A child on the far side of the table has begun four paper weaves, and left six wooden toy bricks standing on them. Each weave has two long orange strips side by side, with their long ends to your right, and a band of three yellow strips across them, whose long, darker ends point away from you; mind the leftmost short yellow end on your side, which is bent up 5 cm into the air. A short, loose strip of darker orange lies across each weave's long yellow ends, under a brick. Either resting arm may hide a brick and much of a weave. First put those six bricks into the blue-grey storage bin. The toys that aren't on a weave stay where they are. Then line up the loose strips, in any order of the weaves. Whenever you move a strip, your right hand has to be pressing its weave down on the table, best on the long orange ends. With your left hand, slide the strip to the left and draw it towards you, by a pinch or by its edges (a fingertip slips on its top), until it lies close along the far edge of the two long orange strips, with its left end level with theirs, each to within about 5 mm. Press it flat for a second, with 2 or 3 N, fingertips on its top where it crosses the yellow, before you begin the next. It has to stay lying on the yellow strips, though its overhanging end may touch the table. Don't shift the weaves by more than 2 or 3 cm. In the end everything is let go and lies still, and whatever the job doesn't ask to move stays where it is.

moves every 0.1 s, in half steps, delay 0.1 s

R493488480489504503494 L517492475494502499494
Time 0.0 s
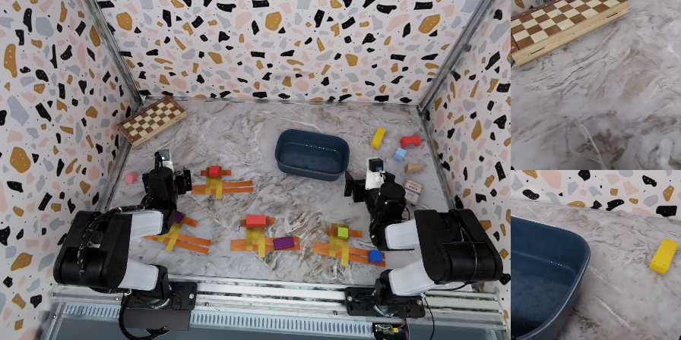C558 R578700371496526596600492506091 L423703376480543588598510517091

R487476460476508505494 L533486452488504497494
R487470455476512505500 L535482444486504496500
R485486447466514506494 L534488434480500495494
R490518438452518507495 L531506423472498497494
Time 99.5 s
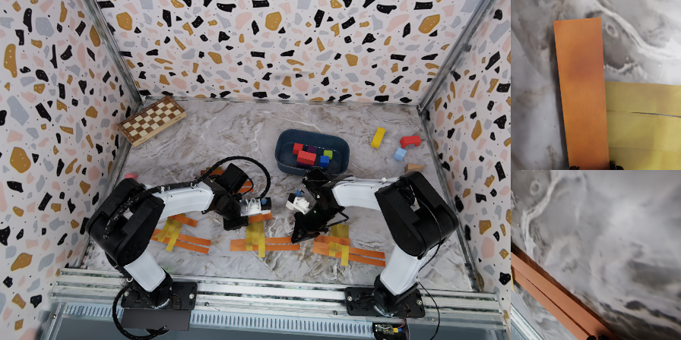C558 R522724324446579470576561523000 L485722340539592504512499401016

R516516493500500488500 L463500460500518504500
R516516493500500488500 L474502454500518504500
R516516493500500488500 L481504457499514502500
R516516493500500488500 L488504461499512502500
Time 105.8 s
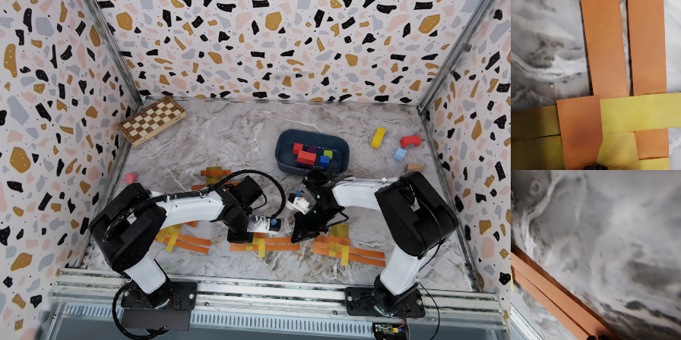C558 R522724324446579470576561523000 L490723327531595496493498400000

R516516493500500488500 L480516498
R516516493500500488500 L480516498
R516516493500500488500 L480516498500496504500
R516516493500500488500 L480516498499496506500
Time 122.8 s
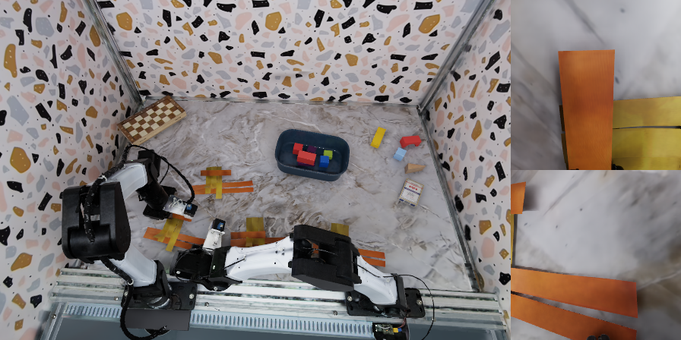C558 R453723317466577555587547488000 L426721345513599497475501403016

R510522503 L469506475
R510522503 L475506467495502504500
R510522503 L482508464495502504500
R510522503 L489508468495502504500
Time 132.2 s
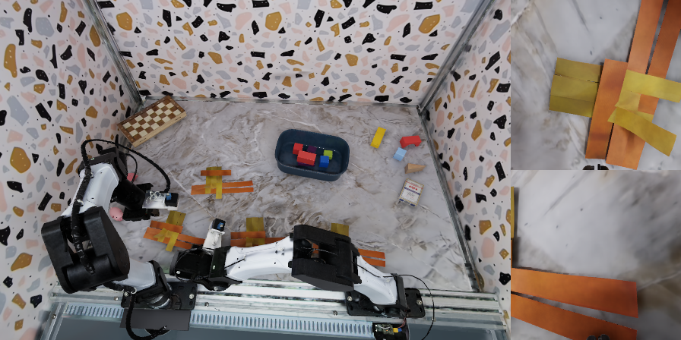C558 R453723317466577555587547488000 L422703337528596500500500400000

R511522502 L487488495498496508500
R511522502 L489490496499498506500
R511522502 L490492497
R510522503 L494494499
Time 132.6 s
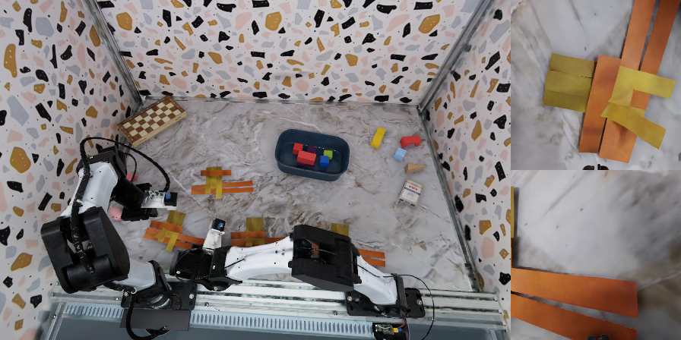C558 R453723317466577555587547488000 L421702336526597498501498400000

R511522502 L497496501
R511522502
R511522502
R511522502
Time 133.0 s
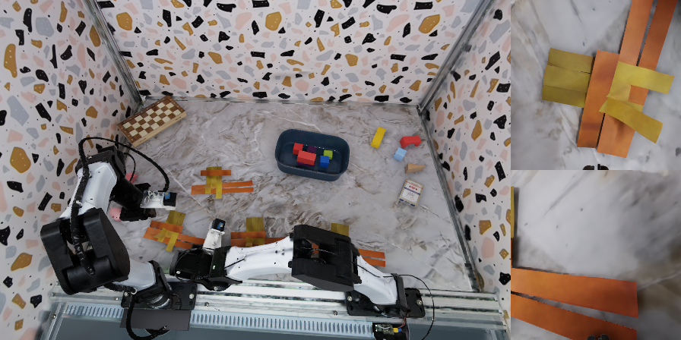C558 R453723317466577555587547488000 L420702336525597499501498400000

R511522502
R511522502
R499494506501502503500 L508500518500500500514
R488466512505504512500 L516498532501498498508
R476438516507504520500 L522498545501498498505
R474434517506504522500 L522506538
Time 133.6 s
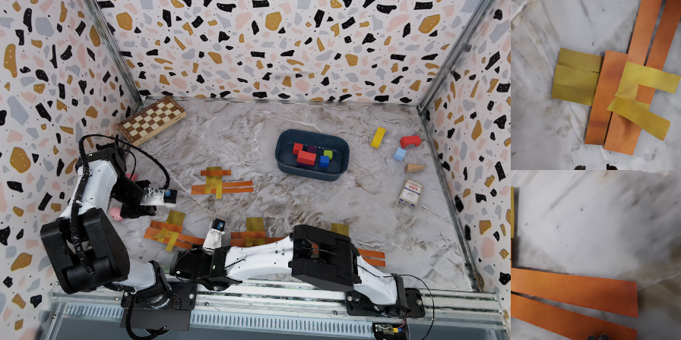C558 R453723317466576555587548488000 L421700339524597500501500400006

R468410516507504527500 L528508551499496495506
R460388509508502530500 L534506564500494493506
R479376520505498526500 L540504574500494493511
R498362538504494525500 L542504574501492491508
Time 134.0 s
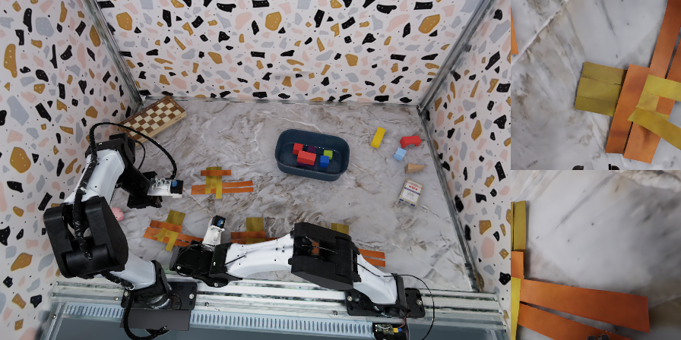C558 R452722320464575556585551487000 L425700347524597499502499400015

R509358545503492523500 L536506561501492491505
R526382555501488519500 L535506555501492491508
R532414552501484514500 L533506554501494491508
R542438550499480509500 L536506556501494491500
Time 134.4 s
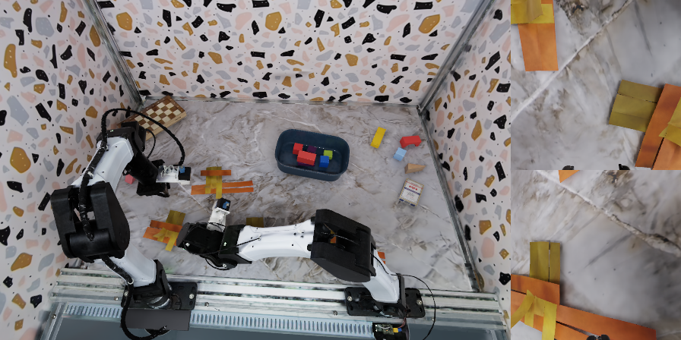C558 R458711330460574553583554488000 L429699356526597500505499400026

R522440534500482512500 L530508543500496493500
R515430534501480514500 L530510543498496492508
R514422539502478517500 L533510547498496492508
R527422548502478517500 L536510554499496490500
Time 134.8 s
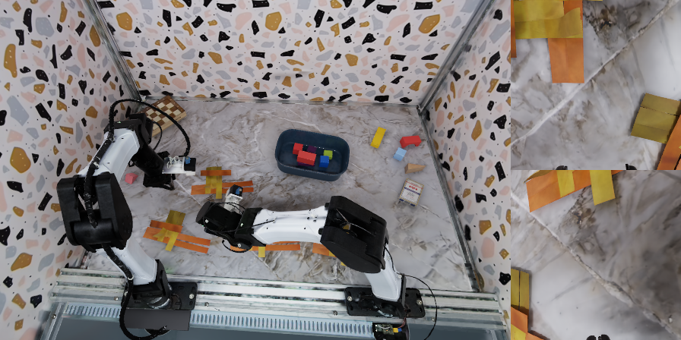C558 R466713337459578547586550491000 L432699363527596502507500400034

R517422542504484516500 L532510540498498492500
R517424542504482516500 L531510539498498492508
R518428541504478516500 L533508543498496492508
R528430547504476514500 L538510550496496491500
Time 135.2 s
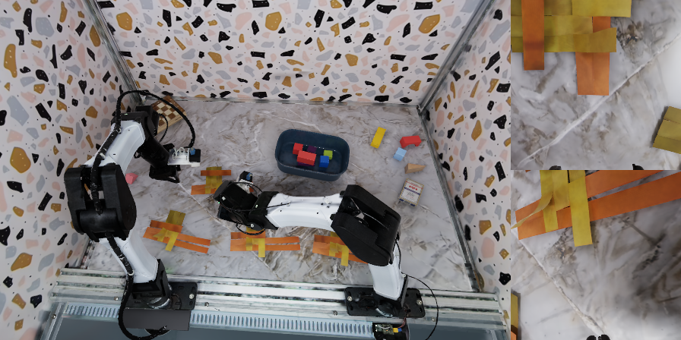C558 R473713346456580541586550494000 L435698369528596503508501400041

R520428542505482515500 L533512535496498491500
R519428543505480515500 L534514534495498492500
R522430538505478512500 L534512534493498491500
R528432542505476512500 L537512543496498491500
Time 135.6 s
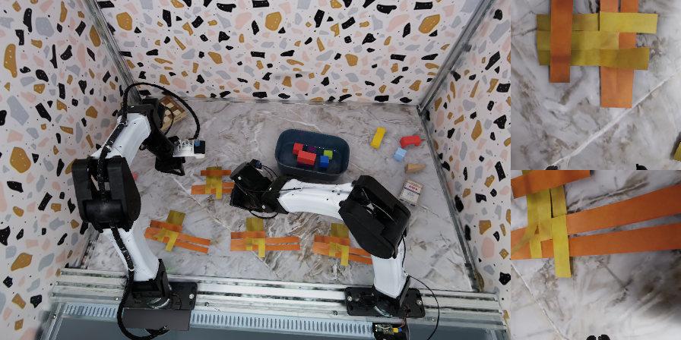C558 R481712355453581536586551498000 L438698376529596504509501400041

R522430538507480511500 L534514534493498491500
R515428534507482511500 L530516524493498491500
R504426525509482512500 L528514523493498491500
R498422527509482512500 L529514522495498492500
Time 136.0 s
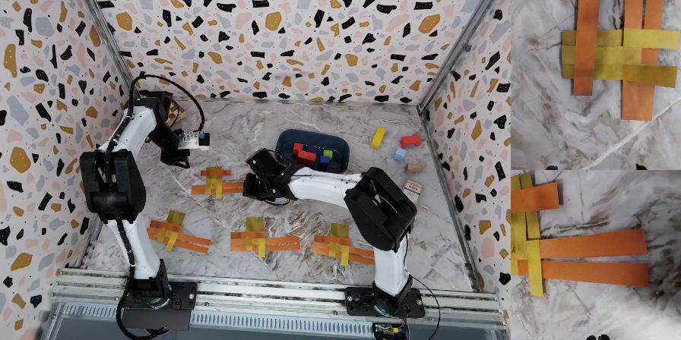C558 R489713362453583531587550501000 L441697381530595504510501401041

R495424527511484513500 L527516518495500492500
R495426527511488513500 L526518515494500494500
R492434521509490512500 L522518513494500494500
R490438517508490510500 L521518512494500494500
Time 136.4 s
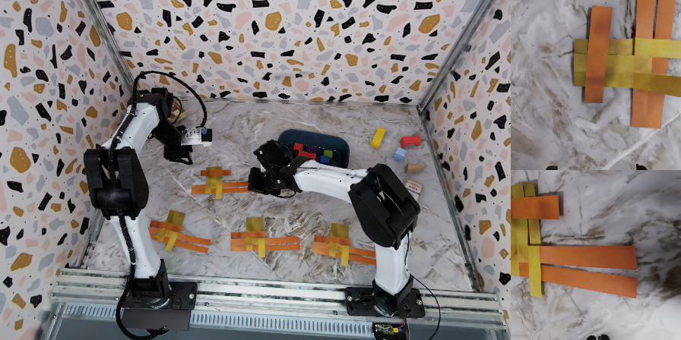C558 R492712365450582528586551504000 L443697384531595505511502401041

R489436519510492511500 L520518509494500494500
R491440520510492511500 L520518509494500494500
R492446518508492510500 L522518510494500494500
R488446516508494510500 L520518509494502494500
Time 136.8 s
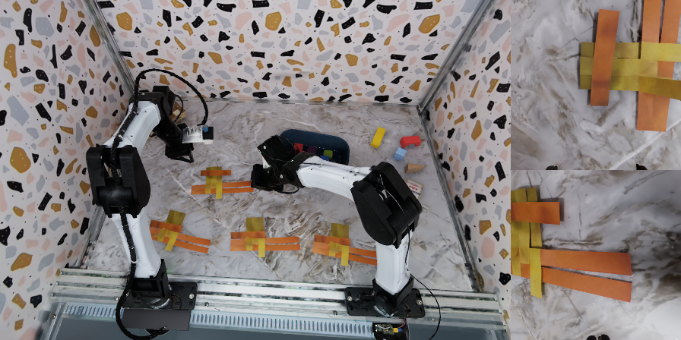C558 R493710367449582527586551506000 L443697386531595505512501401041

R483448513508494510500 L518518506494502494500
R479452508508496510500 L517520503494502494500
R480454507508496507500 L516520500494502494500
R480454507509498508500 L516520500494502494500
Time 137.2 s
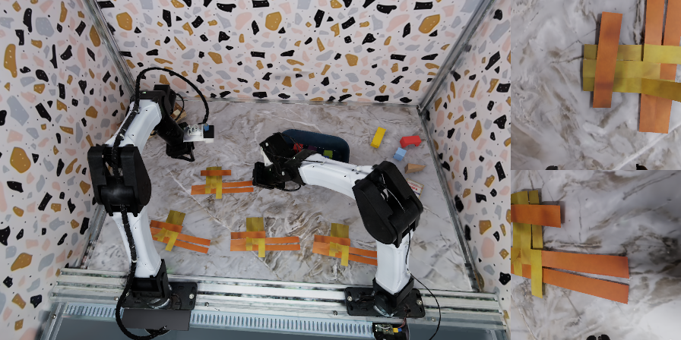C558 R494709368449582526585552507000 L444697386531595505512501401041

R482454508509498508500 L516520500494502494500
R483458506508498507500 L513518501496502495500
R486464504508498507500 L510510503
R492470502506498506500 L505502503
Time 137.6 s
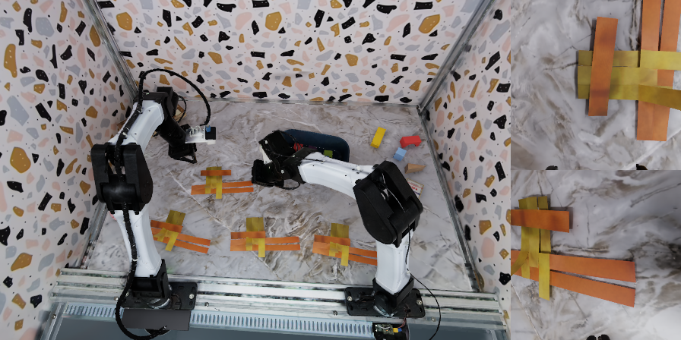C558 R492706369447580528585553508000 L445699386533594502511498401041

R496478500
R497480498
R498484499
R498490499
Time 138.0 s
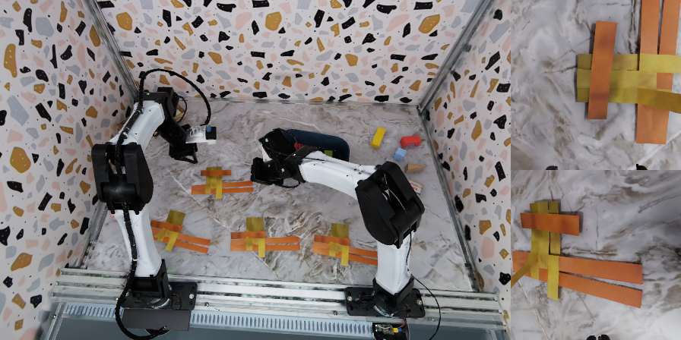C558 R492704369446579529584554509000 L446699386534594502511498401041

hold
R498504499
R498506499
R498506499
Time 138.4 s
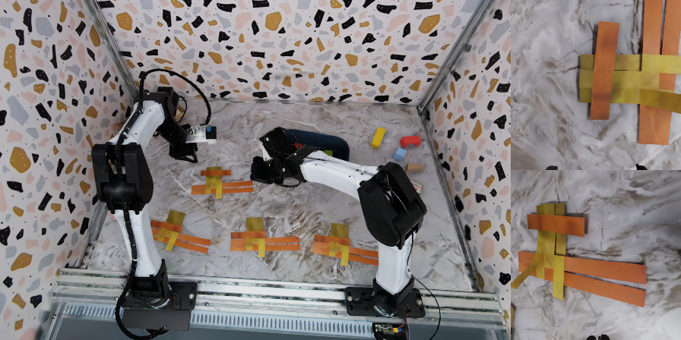C558 R492703369445578529583554510000 L446699387534594502511499401041

R498504499
R498504499
R498506499
R500504500
R500506500
R501506498
R501506498
R492528502 L510524499
R483550506 L521548496500504500500
R476572509 L531568495
R473592510495500497500 L532572500500506500500
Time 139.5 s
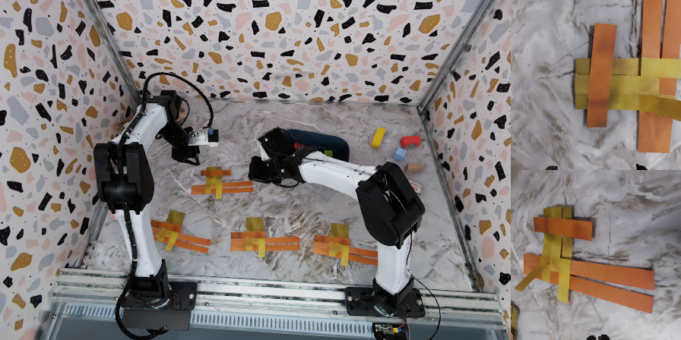C558 R489705370444577530582555512000 L448705385534594500509497400041

R484574507495502497500 L521548508
R492564505 L514546511
R498554503 L511542509
R500560500 L511546504504500500500
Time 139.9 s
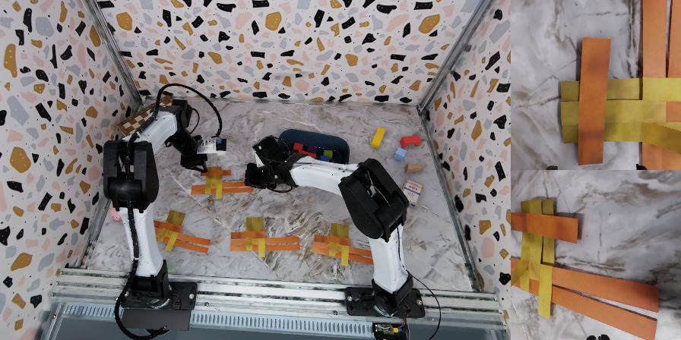C558 R486714371444577529582555513000 L452712385534594500507497400041

R502558497495504497500 L507536504
R507554492495504497500 L505532503
R509546493495504497500 L500528507
R511544493495504497500 L498530503
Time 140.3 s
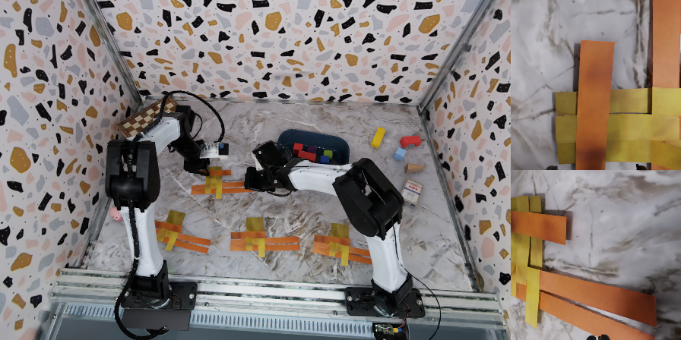C558 R486719371443577529582555513000 L453717385534594501507499400041

R513544494495504497500 L499530502
R514546492495504497500 L498526499
R514548492493504496500 L498524499
R514548492494504494500 L498524499
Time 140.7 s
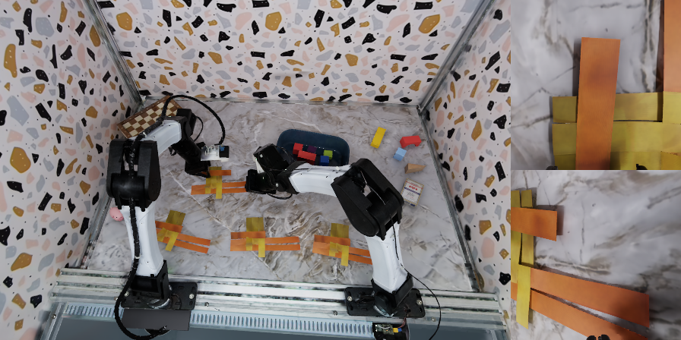C558 R487721370443577529582556513000 L453720385534594501507499400041

R513544494493504496500 L498522499
R513538494493504496500 L498518499
R512534495495504497500 L499512497
R511530497495504497500 L499510497
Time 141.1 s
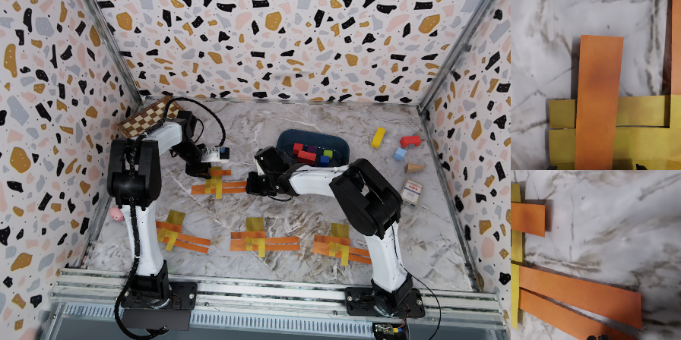C558 R487722370443577529582556513000 L453722385534594502507499400041

R512532495493504496500 L498508496
R511530497494504494500 L498508496
R511528497494504494500 L498508496
R509524496494504494500 L498506496
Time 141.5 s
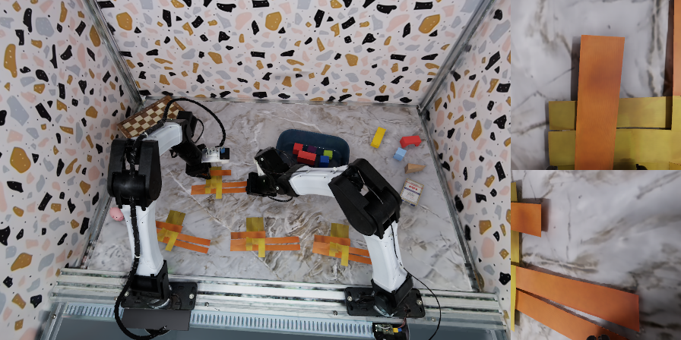C558 R487723369443577529582556513000 L453723385534594502507499400041

R509524496496502495500 L498504499
R508522495496502495500
R508522495496500495500
R509522493496500495500
